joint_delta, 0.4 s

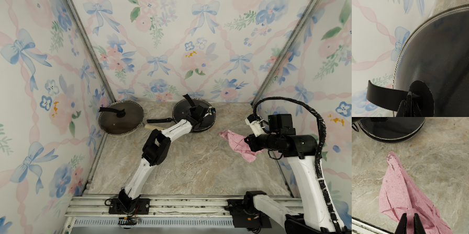R joints 3 61 82 -77 -9 -14, 232 -264 289, 53 19 -82, 34 -94 0, 9. L joints -42 137 117 -10 -31 53, 543 -68 151, 89 -12 -45, -46 -30 -83, 7. Camera -118 78 882, 63 -1 -77, 1 -100 1

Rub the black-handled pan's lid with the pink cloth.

R500500500500500500491 L494453466508493506493
